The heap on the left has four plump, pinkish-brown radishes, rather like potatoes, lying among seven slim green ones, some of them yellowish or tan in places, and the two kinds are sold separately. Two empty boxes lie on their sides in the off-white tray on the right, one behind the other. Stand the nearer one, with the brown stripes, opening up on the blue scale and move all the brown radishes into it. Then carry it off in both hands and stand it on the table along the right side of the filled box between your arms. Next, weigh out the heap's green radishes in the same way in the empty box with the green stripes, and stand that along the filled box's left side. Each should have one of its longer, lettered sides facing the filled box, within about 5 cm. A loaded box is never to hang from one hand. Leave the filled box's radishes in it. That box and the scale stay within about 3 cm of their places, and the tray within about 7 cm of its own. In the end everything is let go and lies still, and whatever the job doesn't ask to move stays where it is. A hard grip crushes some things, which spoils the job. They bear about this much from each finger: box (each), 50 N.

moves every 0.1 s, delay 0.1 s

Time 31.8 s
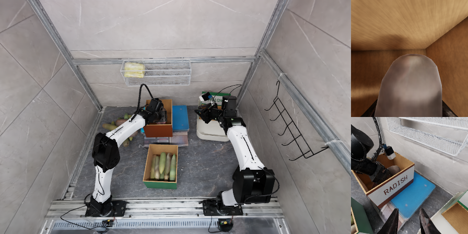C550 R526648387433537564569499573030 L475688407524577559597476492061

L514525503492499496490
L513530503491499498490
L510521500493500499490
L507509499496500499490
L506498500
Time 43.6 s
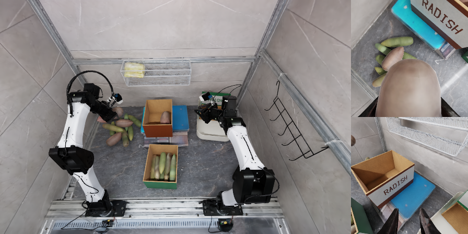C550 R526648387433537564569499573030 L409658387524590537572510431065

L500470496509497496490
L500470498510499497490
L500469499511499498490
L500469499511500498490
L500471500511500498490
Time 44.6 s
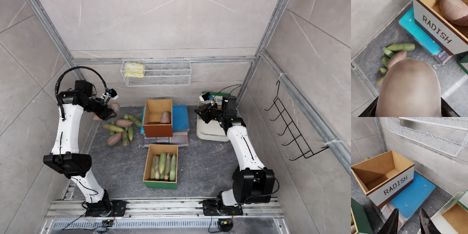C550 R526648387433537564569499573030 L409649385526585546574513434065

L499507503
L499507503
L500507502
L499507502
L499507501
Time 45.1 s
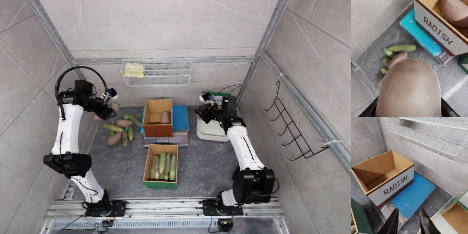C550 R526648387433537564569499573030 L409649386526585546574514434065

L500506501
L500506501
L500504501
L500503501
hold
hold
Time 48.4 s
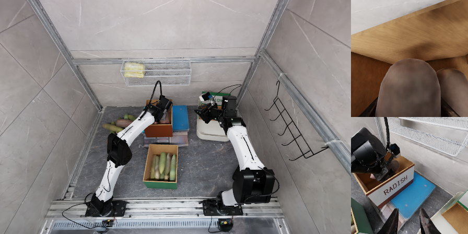C550 R526647387433537564569499573030 L465684412477571566594534497065

L481534486484499514490
L485529486486500512490
L487527485487501512490
L489527485488501512490
L489527485488501511490
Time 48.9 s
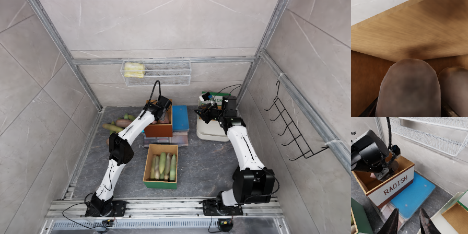C550 R526647387433537564569499573030 L462686413474573563593536497065

L490526485489501511490
L490526486489501511490
L490526486489501511490
L489525487489500511490
L489525487489500511490
L489525487489500510490
L489525487490500510490
L490525487490500510490
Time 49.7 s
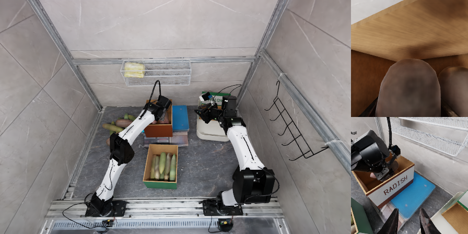C550 R526647387433537564569499573030 L462686412473573562593537497065

L490525487490501509490
L489517491491502511490
L488510494491503513490
L490510495491504514490
L490511495493503513490
L489517493494502512490
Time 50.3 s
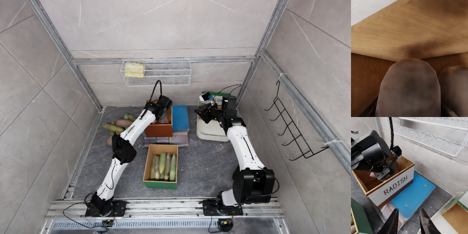C550 R526647387433537564569499573030 L462686413471574561591541494065

L489522492494501510490
L492522492494501508490
L497519493494502505490
L498519493493502504490
L498519493493502504490
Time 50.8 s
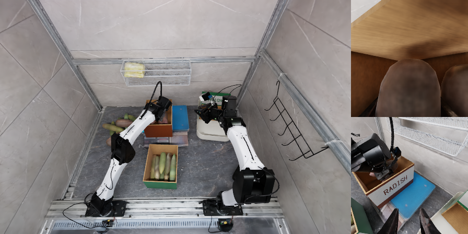C550 R526647387433537564569499573030 L459686413466571561589546495065

L498519492493502504490
L498519492493502504490
L498519492493502504490
L498519492493501504490
L498519492493501504490
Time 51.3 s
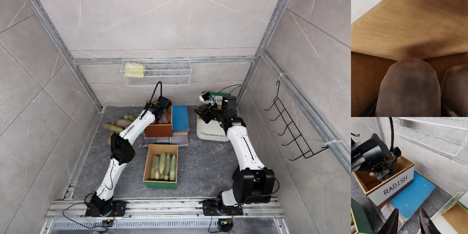C550 R526647387433537564569499573030 L459686413466571562588546495065

L501513494495501503490
L503507496498500501490
L509504497
L515501498499500500490
L519498497
L521496494503501499490
L518497494503501498490
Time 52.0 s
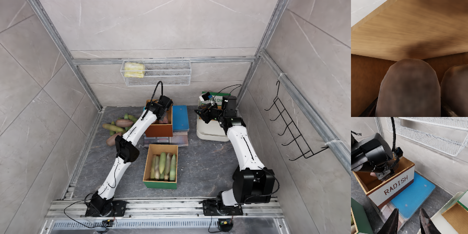C550 R526648387433537564569499573030 L461686414466572561588547494065

L514499494
L509501495
L507501496
L507501496
L508501496
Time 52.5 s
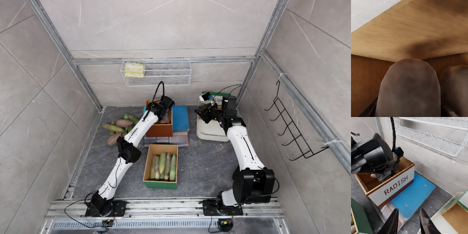C550 R526648387433537564569499573030 L463685413467571563588546495065

L508501495
L508501495
L508501495
L507493491502501498490
L507485487505501497490
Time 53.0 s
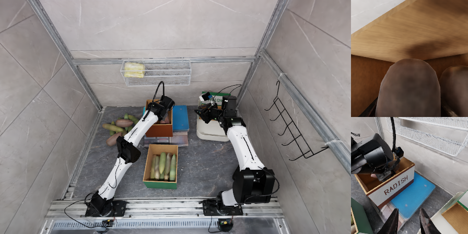C550 R526648387433537564569499573030 L463685413467570563588546495065

L502483485505501497490
L500479486504502498490
L497481491502502499490
L494479494501502499490
L494478495
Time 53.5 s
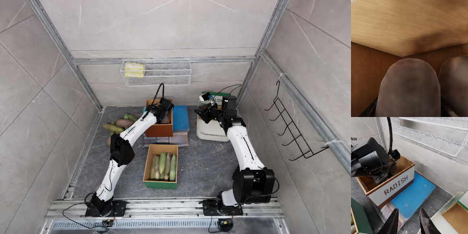C550 R526648387433537564569499573030 L462687410467571562588547494065

L495478495
L497477495
L497477494
L497477495
L497477495
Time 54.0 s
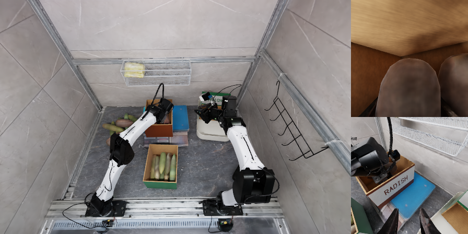C550 R526648387433537564569499573030 L462687409467572561588546493065

L497476496
L497475499505499499490
L497476501506499499490
L498480503506498499490
L499486504505498500490
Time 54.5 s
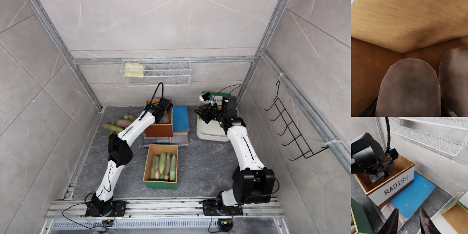C550 R526648387433537564569499573030 L461684407469573560588546490065

L499493504504498500490
L499497504503498501490
L499501503
L500501503
L501502502
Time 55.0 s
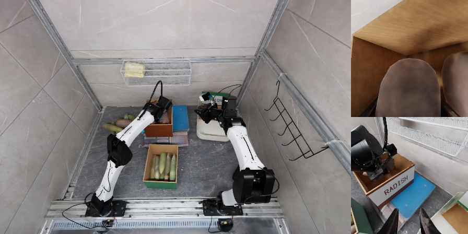C550 R526648387433537564569499573030 L460681408468571563588547493065

L501502502
L502504502
L502504501
L502504501
L502504501
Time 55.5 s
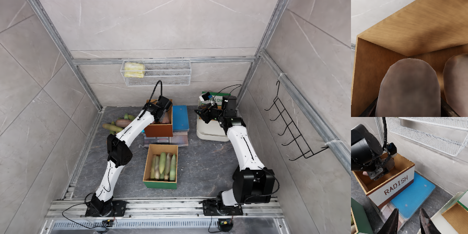C550 R526648387433537564569499573030 L460680408467570563588546494065

L501505501
L501505500
L501506500
L500506500
L496512499
L492519499499500502490
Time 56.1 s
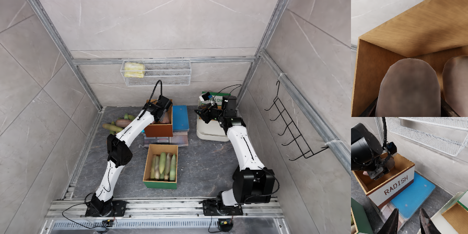C550 R526648387433537564569499573030 L460680408468570564589546494065

L491523498498500503490
L493511498
L498500500503501498490
L498505499502501498490
L498505498
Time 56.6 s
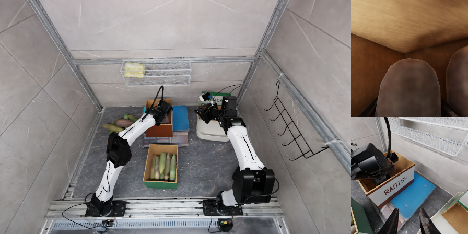C550 R526648387433537564569499573030 L459690408465569563587549496065

L498505497498502499490
L498505496496502500490
L498505495495503500490
L498505494495503500490
L498505494495503499490
L499505494495503499490
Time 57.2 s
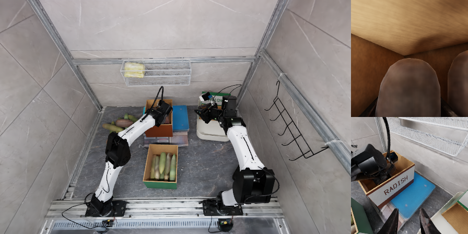C550 R526648387433537564569499573030 L459690409464567565587548498065

L500505494495503500490
L499505494495502500490
L499505495496502501490
L498505495496501501490
L498505496497501502490
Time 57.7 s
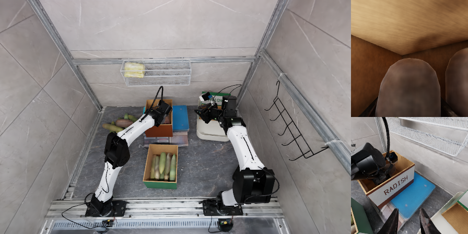C550 R526648387433537564569499573030 L460690409467569565588547495065

L497504497
L498504497
L498504498
L497504498
L498503498
L498503498
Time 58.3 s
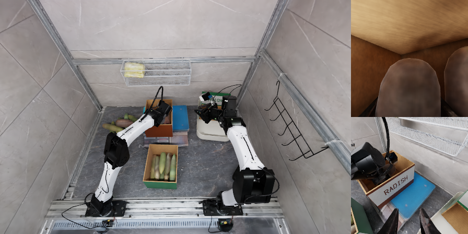C550 R526648387433537564569499573030 L460690408468569565588546494065

L497503498
L498503498
L498503498
L498503499
L498503499
L498503499
L498503499
L500503499499499501514
L501503499499499501511
L501503499499499501509
L500507500
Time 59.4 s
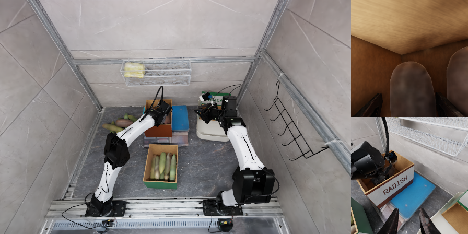C550 R526648387433537564569499573030 L460689407467570564587548493074

L504493503503499497500
L507480503506500495500
L511461502509501493500
L514442500513502491500
L518418500517503488500
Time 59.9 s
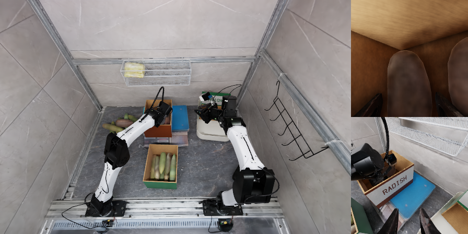C550 R526648387433537564569499573030 L459689405466571562586550491074

L520398501523503484500
L516393502527499480500
L509400501527494478500
L494428504524487477500
L484454508521481476500
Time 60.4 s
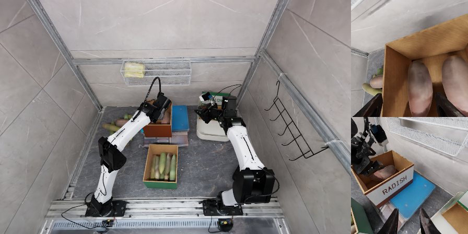C550 R526648387433537564569499573030 L461662403473563573591541498074

L477473509518477476500
L474478512519475475500
L471478513520473474500
L471477512521473474500
L472474512522473473505
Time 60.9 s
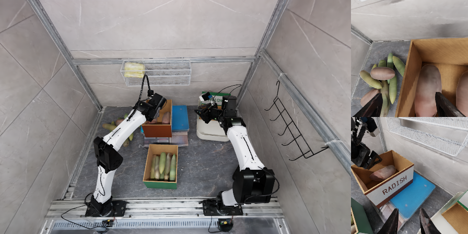C550 R526648387433537564569499573030 L452665403465563569593528522074

L472473511522473473505
L471474511522473474500
L471476510522473475500
L471478510522473475500
L471479509521473476500
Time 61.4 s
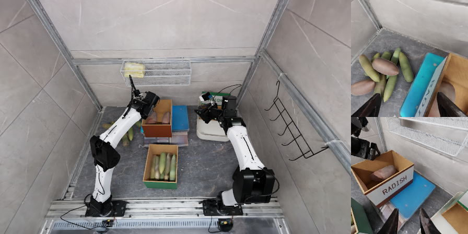C550 R526648387433537564569499573030 L439666405456564563584504555078

L471482509521473476500
L472485510520473477500
L475490512520473477500
L477496512519473477500
L481506514517473477505
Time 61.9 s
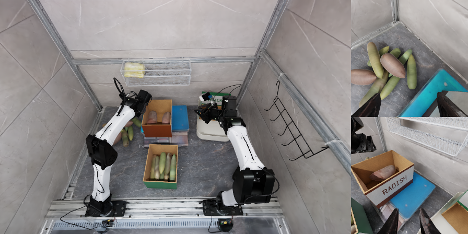C550 R526648387433537564569499573030 L426667405449566555563486576078

L484517515515474478505
L487529516513474478500
L489536516511474478500
L491540516510474478500
L492542516510474479500
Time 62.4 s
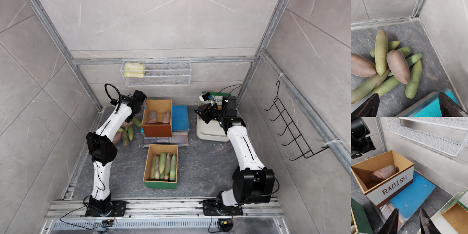C550 R526648387433537564569499573030 L417677406445572543533472590083

L495538516510476481500
L498533516510478482500
L501524516510482485500
L502518516510485487500
L504509515510490490500
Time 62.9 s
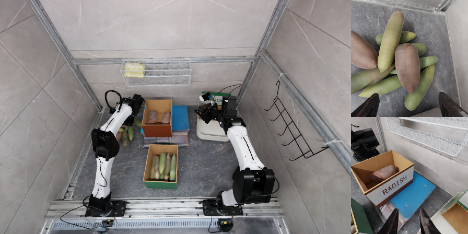C550 R526648387433537564569499573030 L412692407447580529505469595083

L505504515510493492500
L506500515509495493500
L506500515509496494500
L505499515509497495500
L505500515508497495500
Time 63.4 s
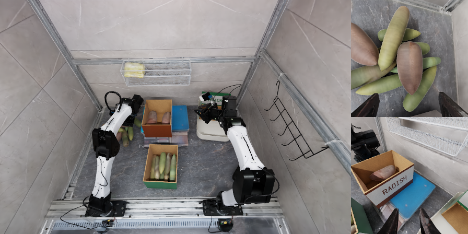C550 R526648387433537564569499573030 L412693407449581527498467594083

L504499514507498496500
L503499511506499497500
L502500507504499498500
L502500504
hold
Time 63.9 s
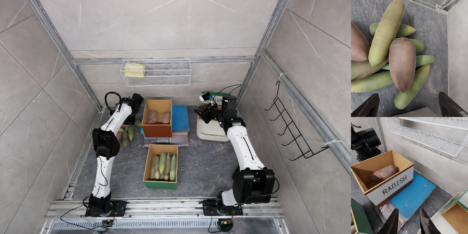C550 R526648387433537564569499573030 L413693410451581532495461592083

hold
hold
L494509501496501500500
L488518504493501500500
L483528506491501500500
L479533505489502500500
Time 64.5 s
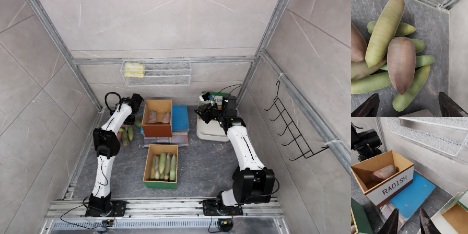C550 R526648387433537564569499573030 L411698412452583529493463593083

L482532502490503500500
L487527503493504500500
L491523504497504500500
L492526505498503500500
L492526505499503500500
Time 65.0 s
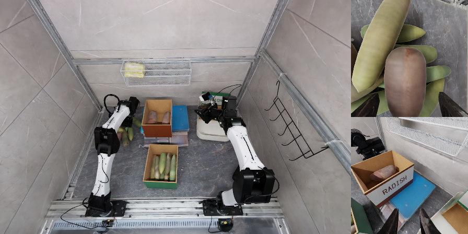C550 R526648387433537564569499573030 L404709413452585522493471595083

L491522507
L494516505
L497507504
L499504501
L499503499
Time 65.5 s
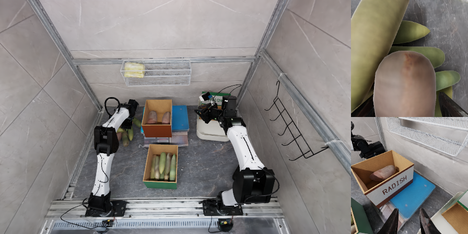C550 R526648387433537564569499573030 L402715415453585524493470595083

L499504498498502501500
L499503497497502501500
L499502498
hold
L499501498
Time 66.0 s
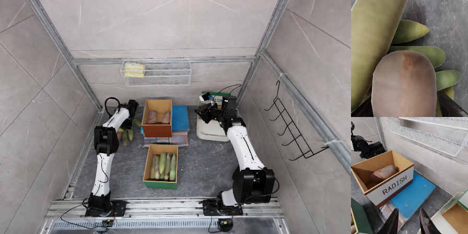C550 R526648387433537564569499573030 L402715415453585524495470595083

hold
hold
hold
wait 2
L499501499499500501460
L499500499499500501460
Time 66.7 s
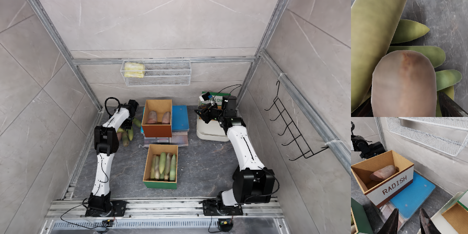C550 R526648387433537564569499573030 L402716415453585523495472596065

L500499501501500500460
L500498502501499500460
L500498502502499500460
L500498502502500500460
L503485500502501501490
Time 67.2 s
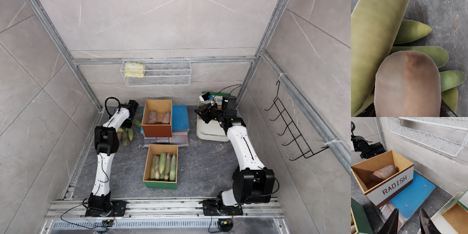C550 R526648387433537564569499573030 L402716414453585522496473596061

L505472499502503501490
L508450494502508502490
L511429490502512503490
L510409484504517505490
L511393481507521505490
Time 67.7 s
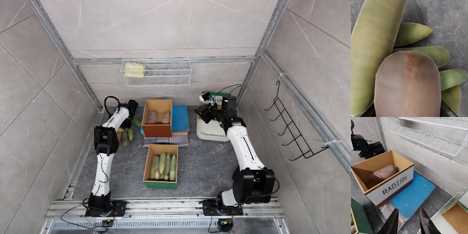C550 R526648387433537564569499573030 L402713412452586520501478598062

L511387479509525506490
L509391478509527507490
L507401477507527508490
L507409476506528508490
L507413476506527508490
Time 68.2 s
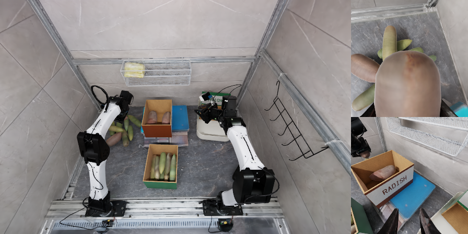C550 R526648387433537564569499573030 L405680403456582536530476592062

L509414475506527507490
L509424478506523506490
L509431483507520504490
L508447489508514502490
L507460493508509500490
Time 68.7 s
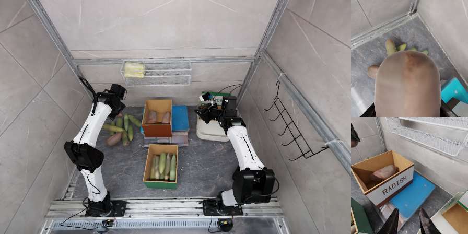C550 R526648387433537564569499573030 L406660396461580545555482581062

L506467495509505499490
L506468497510503498490
L506467499512503498490
L506466499512502498490
L505468500512502498490
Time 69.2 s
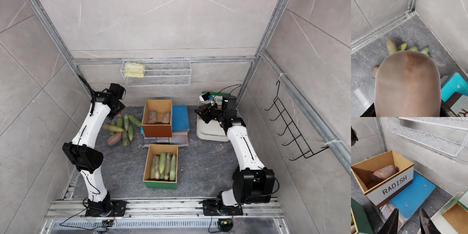C550 R526648387433537564569499573030 L406658394462581545560484579062

L503476501509501498490
L501486503506500499490
L500496505
L500503504
L500504503
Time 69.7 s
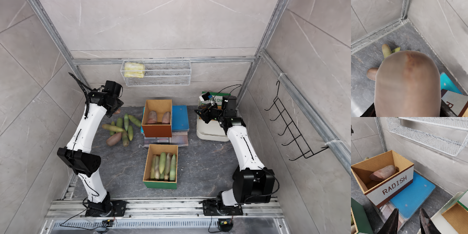C550 R526648387433537564569499573030 L407650394464576554560475576062

L500504502
L500504502
L500504502
L509505503499503500490
L518506503499507500490
L532507504500513500490
L542509505500518500490
L551509504500522500490
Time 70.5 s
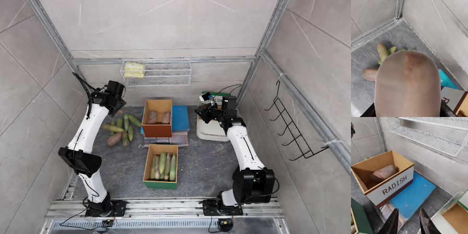C550 R526648387433537564569499573030 L413651395468576557565475571062

L555502504502525499490
L558497504503526498490
L559496503504527498490
L559497503504527498490
L560499504503527498490
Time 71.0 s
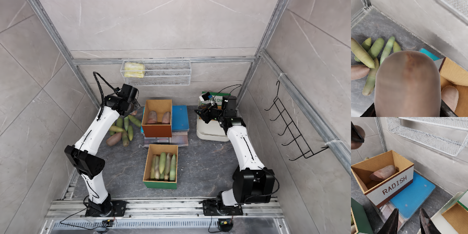C550 R526648387433537564569499573030 L435654397486576564584475548062

L561500504503527498490
L562502506503528498490
L563505509503528499490
L563508511502527499490
L554518513499523499490
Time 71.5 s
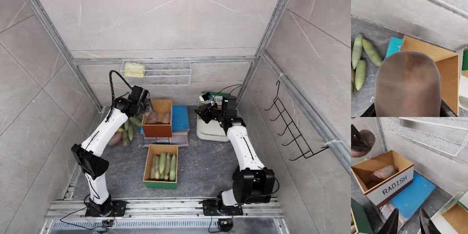C550 R526648387433537564569499573030 L456655398508574567595474518062

L544526515495520499490
L529537514491514500490
L519544512488509500490
L511549504485506500490
L507549500484505499490
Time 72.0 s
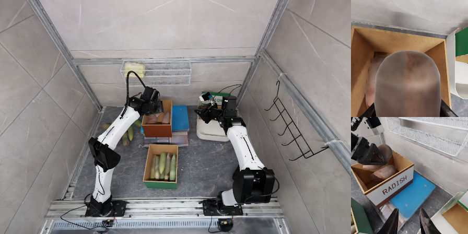C550 R526648387433537564569499573030 L470666403519579559597475501062

L503547497485504498490
L501545495486503497490
L500540493488503496490
L500537493489503496490
L502524496492502496490
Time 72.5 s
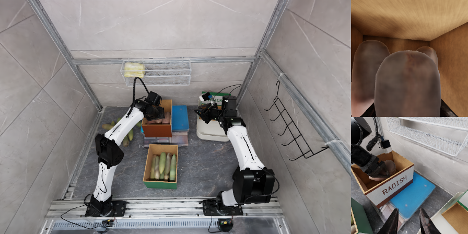C550 R526648387433537564569499573030 L471682401520587544597476503062

L503511499496502496490
L502507501497501496490
L501508501497501497490
L500508501497501497490
L500508500498501498490
